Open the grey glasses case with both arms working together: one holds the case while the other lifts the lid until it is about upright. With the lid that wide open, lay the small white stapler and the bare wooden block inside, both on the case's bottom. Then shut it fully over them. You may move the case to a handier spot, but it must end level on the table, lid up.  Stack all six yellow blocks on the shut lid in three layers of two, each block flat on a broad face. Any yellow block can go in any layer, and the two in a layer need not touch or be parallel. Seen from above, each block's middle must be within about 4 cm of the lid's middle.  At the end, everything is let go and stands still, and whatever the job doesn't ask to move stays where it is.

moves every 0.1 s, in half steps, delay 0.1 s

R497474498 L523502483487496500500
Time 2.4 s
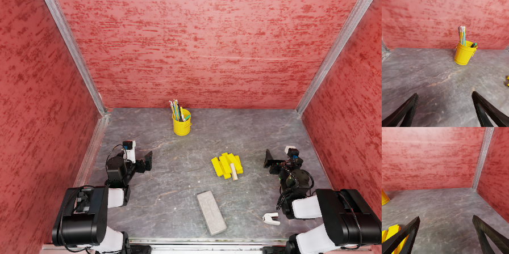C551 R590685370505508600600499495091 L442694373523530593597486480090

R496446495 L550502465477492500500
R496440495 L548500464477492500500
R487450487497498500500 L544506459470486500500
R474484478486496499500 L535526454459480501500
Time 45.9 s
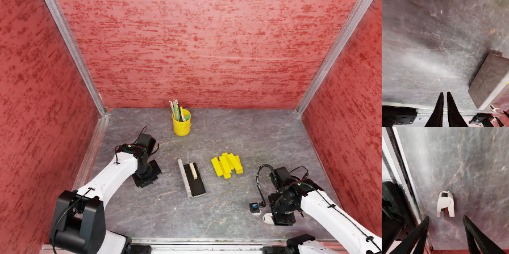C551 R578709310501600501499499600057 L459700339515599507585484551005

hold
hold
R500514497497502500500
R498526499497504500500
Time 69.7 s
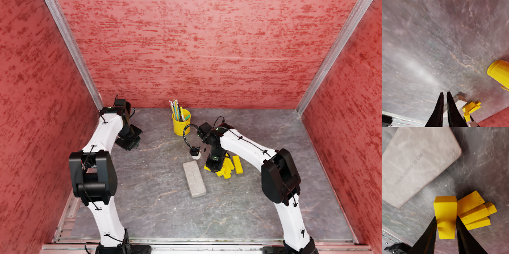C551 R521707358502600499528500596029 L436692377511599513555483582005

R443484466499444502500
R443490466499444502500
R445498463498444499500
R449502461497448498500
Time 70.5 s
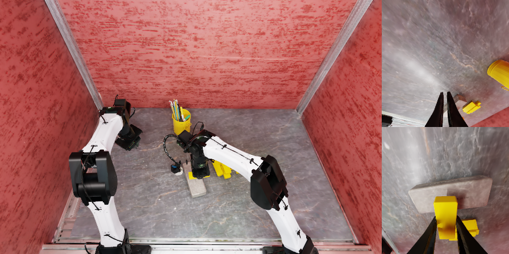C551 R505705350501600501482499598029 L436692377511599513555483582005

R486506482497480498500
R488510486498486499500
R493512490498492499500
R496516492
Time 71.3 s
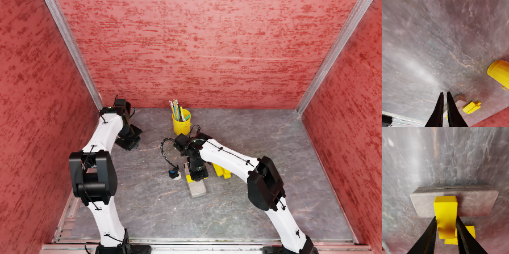C551 R503708349502600501473499596029 L436692377511599513555483582005

R496514492
R497510490
R497508490
R499508489
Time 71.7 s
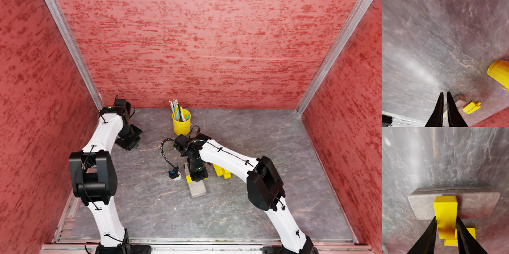C551 R503709349502600501473499596029 L436692377511599513555483582005

R499508489
R497508490
R498504493
R498502496
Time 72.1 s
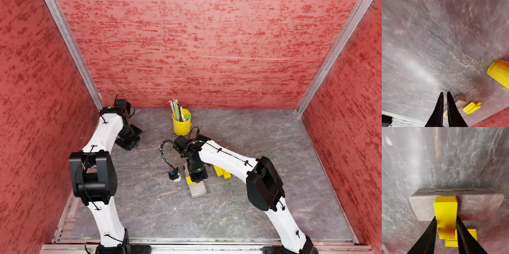C551 R503710348502600501472500596029 L436692377511599513555483582005

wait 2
R498506499
R498512499
R498510499
R498508499
R498502499499500502514
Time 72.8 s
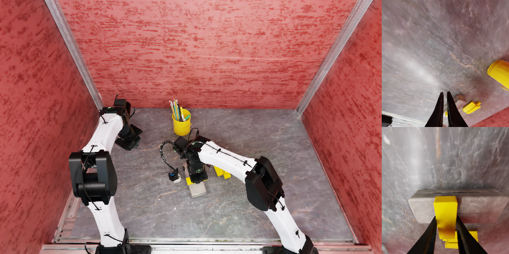C551 R503711348503600500472501596029 L436692377511599513555483582005

R498500499499500502510
R498498499499500502506
hold
hold
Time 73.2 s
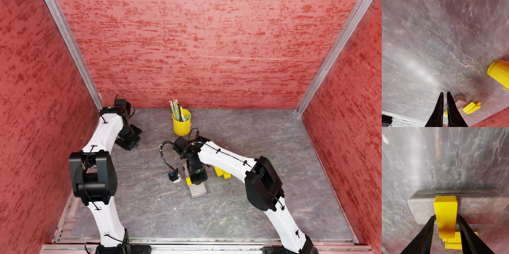C551 R503711348503600500472500596039 L436692377511599513555483582005

hold
R502468501499502502500
R503438502500504500500
R511428509502514501500
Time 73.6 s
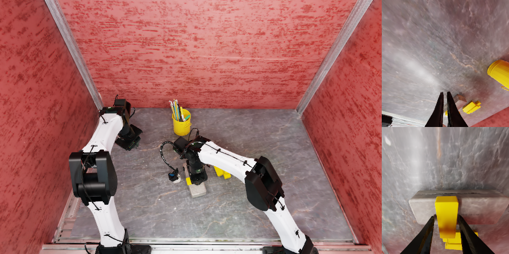C551 R503710348502600500472501596039 L436692377511599513555483582005

R522434514502526501500
R542460515498542499500
R549466522498552499500
R551466529502560501500
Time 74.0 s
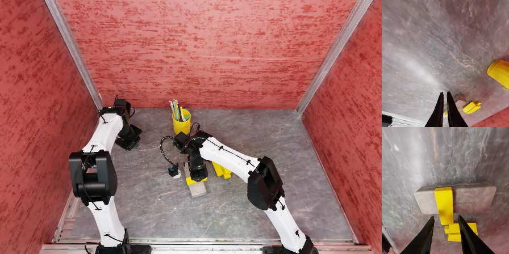C551 R504705349503600499481502598039 L436692377511599513555483582005

R549466528503562502500
R549464525505564504500
R544460529506564505500
R541460532508564506500
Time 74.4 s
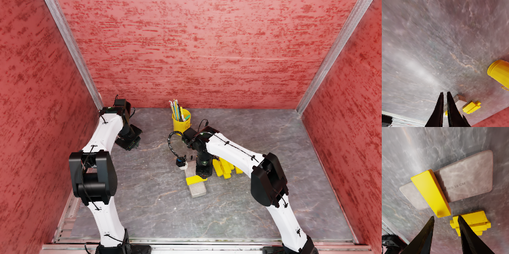C551 R512706353505600496509503600039 L436692377511599513555483582005

R540460533508564506500
R541464532509564505500
R538464532509564505500
R540464533511564506500
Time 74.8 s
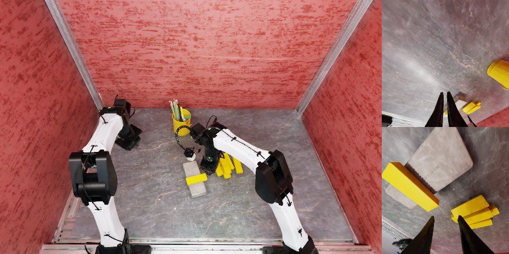C551 R519706357505600495537503593039 L436692377511599513555483582005

R539464535511564506500
R542462535511564506500
R540462536511564506500
R542464535511564506500
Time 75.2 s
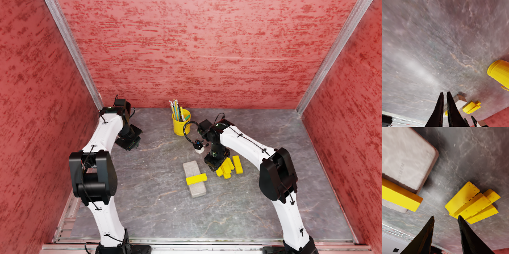C551 R526706361504600495565501576039 L436692377511599513555483582005

R542464535510564503500
R542468535510564503500
R542470535510564503500
R539482535510560503500
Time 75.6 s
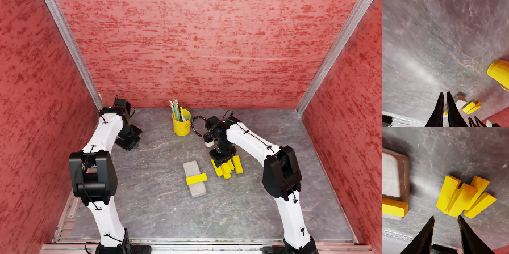C551 R532706365503600495584500555039 L436692377511599513555483582005

R537490531510554503500
R526490525510544503500
R515492519510530503500
R508492519512522504500
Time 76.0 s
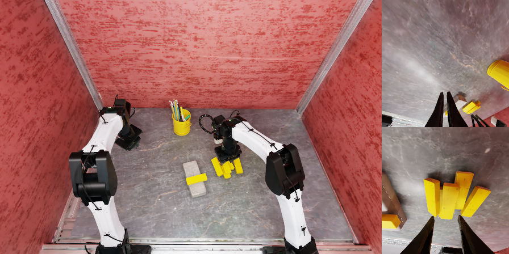C551 R537708368503600494593499537039 L436692377511599513555483582005

R507494518512516504500
R505492516512512504500
R504488518512510504500
R504488518512510504500
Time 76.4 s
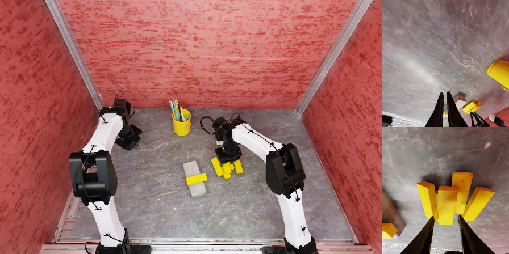C551 R537712368502600494595500532039 L436692377511599513555483582005

R505488519510510503500
R505486516510510503500
R505480516510508503500
R506480515509508502500
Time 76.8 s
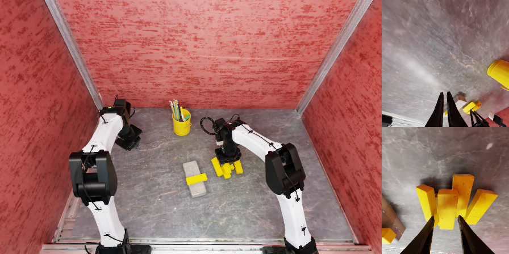C551 R537714368502600495595500531039 L436692377511599513555483582005

R506478515509506502500
R506476515509506502500
R506476515509506502500
R506476512509506502500
R504478511507504500500
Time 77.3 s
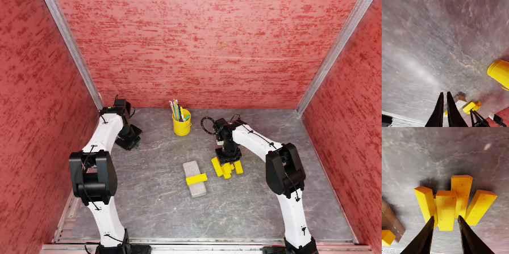C551 R537714369501600496596500529039 L436692377511599513555483582005

R501482506507502500500
R500492503
hold
R503504500
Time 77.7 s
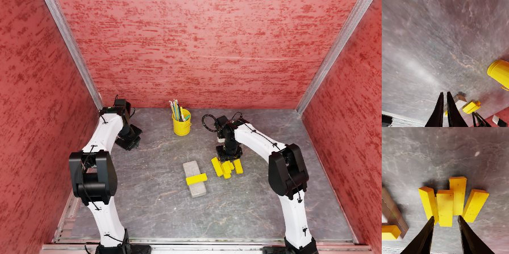C551 R537710370499600499596501528039 L436692377511599513555483582005

R504504498
R503504500
R501504498
hold
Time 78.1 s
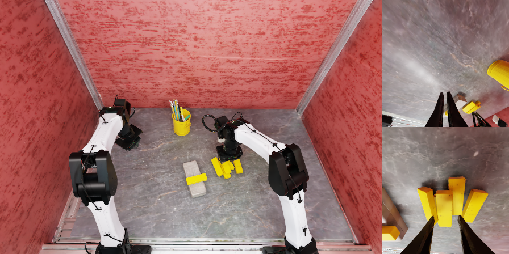C551 R538711370500600500596500527039 L436692377511599513555483582005

hold
R501512498
R501518498497502500500
R500522497
R497522500
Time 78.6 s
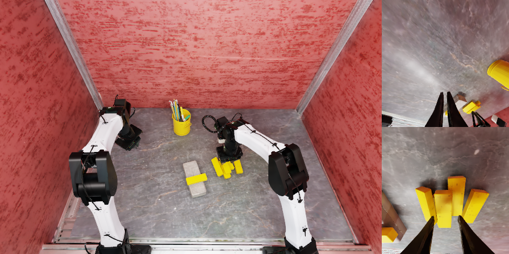C551 R538712370501600499596500527039 L436692377511599513555483582005

R496526499498502499500
R496528499498504499500
R496528499
R498524499
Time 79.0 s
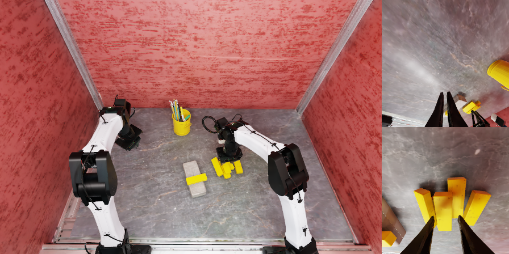C551 R538713370500600500597500526039 L436692377511599513555483582005

R498522499
R498520499
R500520497
R500520497
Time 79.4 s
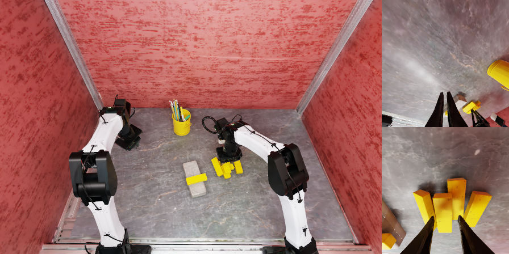C551 R538714370500600500597500525039 L436692377511599513555483582005

R501520496
R501518496
R501512496
R500506497
hold
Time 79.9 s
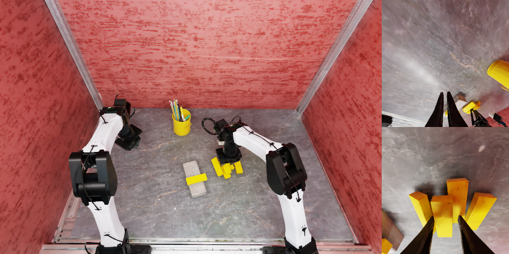C551 R538716370501600499597499525039 L436692377511599513555483582005

hold
hold
R498500499499500502522
R498500499499500502522
R498500499499500502513
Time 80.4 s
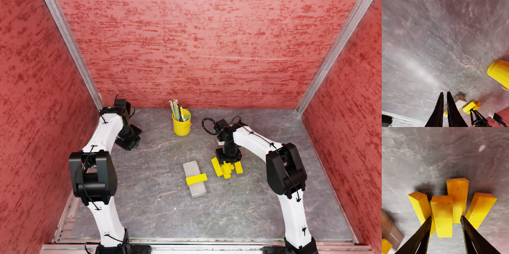C551 R538716370501600499597499525054 L436692377511599513555483582005

hold
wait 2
R494504498
R492508497
R494506498
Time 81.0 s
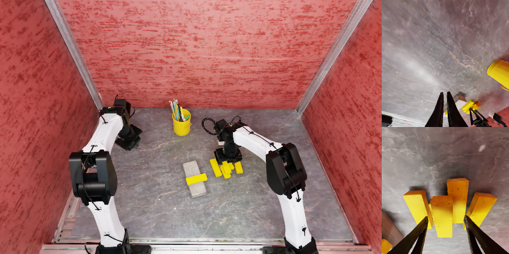C551 R538716370501600499597499525061 L436692377511599513555483582005

R494504498
R494502498502500501461
R494500498502498501461
R494500498502498501479
